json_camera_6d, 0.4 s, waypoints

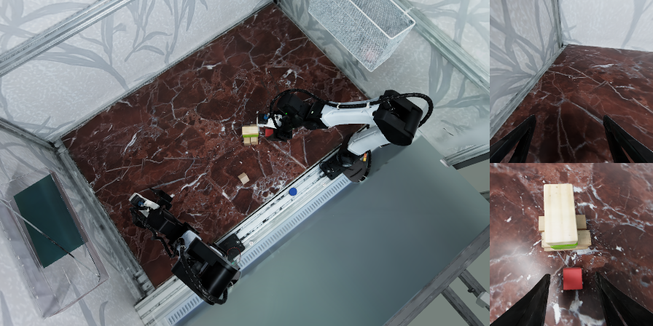R 97 -126 1098, -59 17 79, 2 -97 23, 60. L -357 135 994, -74 -42 53, 59 -78 21, 92. Camera 1064, 0 -26 -96
{"right": {"position": [0.097, -0.126, 1.098], "rotation": [-0.806, -0.158, -0.571, 0.025, -0.972, 0.234], "gripper": 0.060}, "left": {"position": [-0.357, 0.135, 0.994], "rotation": [-0.318, -0.470, -0.823, 0.592, -0.777, 0.214], "gripper": 0.092}}

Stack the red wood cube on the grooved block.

{"right": {"position": [0.097, -0.122, 1.116], "rotation": [-0.841, -0.160, -0.517, 0.023, -0.965, 0.261], "gripper": 0.061}, "left": {"position": [-0.357, 0.135, 0.994], "rotation": [-0.318, -0.470, -0.823, 0.592, -0.777, 0.214], "gripper": 0.092}}
